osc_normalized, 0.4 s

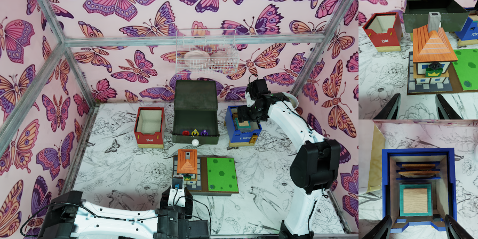R 479 -232 182, 46 0 -89, 3 -100 2, 71. L 152 81 185, 90 -7 -44, -9 -100 -2, 46. Camera -123 71 906, 64 0 -77, -1 -100 -1

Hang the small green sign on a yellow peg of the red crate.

[-0.501, -0.095, 0.103, 0.018, -0.128, 0.070, -0.52, 0.042, -0.226, -0.096, 0.030, -0.056, -0.037, 0.02]
